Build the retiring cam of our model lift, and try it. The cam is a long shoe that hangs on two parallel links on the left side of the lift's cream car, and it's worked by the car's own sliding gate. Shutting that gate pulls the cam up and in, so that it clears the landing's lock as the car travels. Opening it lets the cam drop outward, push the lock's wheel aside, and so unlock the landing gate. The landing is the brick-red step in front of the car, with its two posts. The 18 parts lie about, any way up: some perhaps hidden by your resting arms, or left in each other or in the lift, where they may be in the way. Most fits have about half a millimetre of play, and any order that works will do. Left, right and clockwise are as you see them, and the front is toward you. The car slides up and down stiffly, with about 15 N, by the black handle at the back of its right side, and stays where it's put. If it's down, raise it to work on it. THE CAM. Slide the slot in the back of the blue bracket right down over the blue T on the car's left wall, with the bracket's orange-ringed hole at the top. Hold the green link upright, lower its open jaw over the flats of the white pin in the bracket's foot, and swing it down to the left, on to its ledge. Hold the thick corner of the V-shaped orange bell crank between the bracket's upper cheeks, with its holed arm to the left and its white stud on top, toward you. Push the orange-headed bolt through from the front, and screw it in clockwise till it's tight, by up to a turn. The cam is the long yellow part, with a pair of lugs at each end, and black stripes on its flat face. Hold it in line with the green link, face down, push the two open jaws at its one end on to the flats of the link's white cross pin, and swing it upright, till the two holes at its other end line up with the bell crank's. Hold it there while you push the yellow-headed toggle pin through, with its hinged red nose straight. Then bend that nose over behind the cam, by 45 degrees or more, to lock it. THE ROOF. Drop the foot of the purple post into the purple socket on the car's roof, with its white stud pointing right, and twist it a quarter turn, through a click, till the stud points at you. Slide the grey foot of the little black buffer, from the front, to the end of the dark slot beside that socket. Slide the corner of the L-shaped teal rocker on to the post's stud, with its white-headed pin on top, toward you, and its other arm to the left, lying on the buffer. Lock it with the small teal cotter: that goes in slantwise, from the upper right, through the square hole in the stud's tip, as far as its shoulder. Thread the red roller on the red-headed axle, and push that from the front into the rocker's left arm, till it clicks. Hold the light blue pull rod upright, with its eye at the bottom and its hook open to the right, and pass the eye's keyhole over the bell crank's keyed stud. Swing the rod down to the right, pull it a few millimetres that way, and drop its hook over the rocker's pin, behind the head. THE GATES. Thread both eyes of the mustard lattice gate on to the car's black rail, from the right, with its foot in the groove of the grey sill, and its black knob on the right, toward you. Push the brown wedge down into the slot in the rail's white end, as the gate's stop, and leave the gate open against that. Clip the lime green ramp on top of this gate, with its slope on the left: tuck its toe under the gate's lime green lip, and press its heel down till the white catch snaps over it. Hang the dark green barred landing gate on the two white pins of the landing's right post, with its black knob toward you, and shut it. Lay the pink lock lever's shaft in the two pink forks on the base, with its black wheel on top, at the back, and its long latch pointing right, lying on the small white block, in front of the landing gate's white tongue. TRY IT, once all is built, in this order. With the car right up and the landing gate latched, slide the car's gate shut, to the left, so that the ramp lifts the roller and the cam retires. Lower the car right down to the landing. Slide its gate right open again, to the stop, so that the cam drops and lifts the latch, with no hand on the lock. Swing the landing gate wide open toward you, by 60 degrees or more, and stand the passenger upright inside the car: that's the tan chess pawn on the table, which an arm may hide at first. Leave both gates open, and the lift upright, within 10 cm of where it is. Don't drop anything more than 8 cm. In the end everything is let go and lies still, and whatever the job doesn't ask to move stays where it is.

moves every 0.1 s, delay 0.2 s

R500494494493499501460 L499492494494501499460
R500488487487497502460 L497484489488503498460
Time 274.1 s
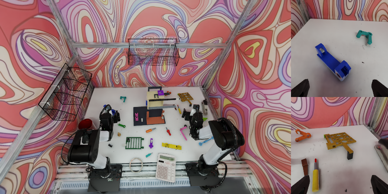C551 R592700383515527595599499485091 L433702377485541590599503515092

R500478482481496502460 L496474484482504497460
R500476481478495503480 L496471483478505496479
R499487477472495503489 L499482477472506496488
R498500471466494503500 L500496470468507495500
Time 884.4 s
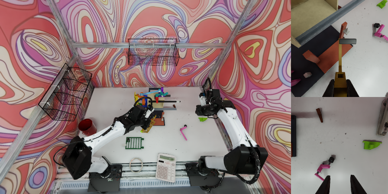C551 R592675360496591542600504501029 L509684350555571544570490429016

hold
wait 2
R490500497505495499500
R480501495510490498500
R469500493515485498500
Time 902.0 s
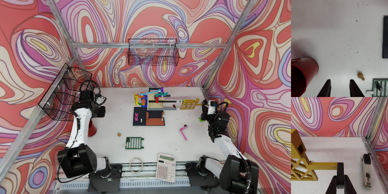C551 R605675372497525597600499503010 L427675357504592540600495500027

R496502495500503501491
R495503495500503502491
R497505495499503502491
R500507495499504503491
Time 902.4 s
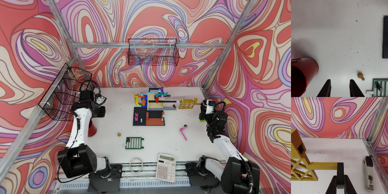C551 R602673372498524597600497503010 L427675357504592540600495500027

R503508495498504503491
R503508494498503502491
R502508494498503502491
R502508494498502502491
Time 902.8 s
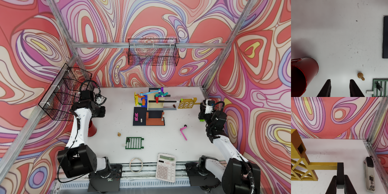C551 R601673372498524597600498502010 L427675357504592540600495500027

R501507495498502502491
R501507497
R501505498
R500503499
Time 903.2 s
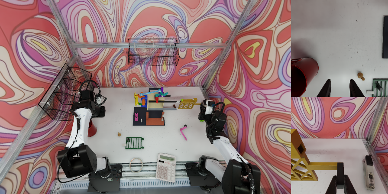C551 R602674371500524597600499500010 L427675357504592540600495500027

hold
hold
hold
hold
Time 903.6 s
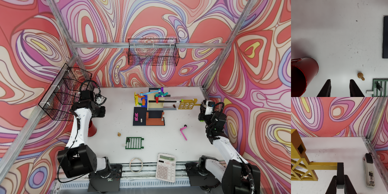C551 R602675371500526597600499500010 L427675357504592540600495500027

R497500500
R494500501
R492500501500499500491
R492500502
R496500501
hold
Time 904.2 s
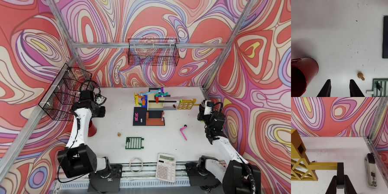C551 R600675371499526597600499501010 L427675357504592540600495500027

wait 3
R499500501
R497500501501499500491
R496500501
R495500501
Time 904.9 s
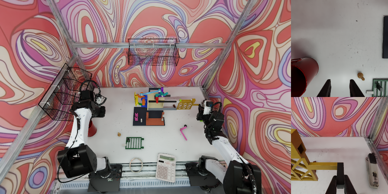C551 R599675371499526597600500501010 L427675357504592540600495500027

R496499501
R497499501
hold
hold
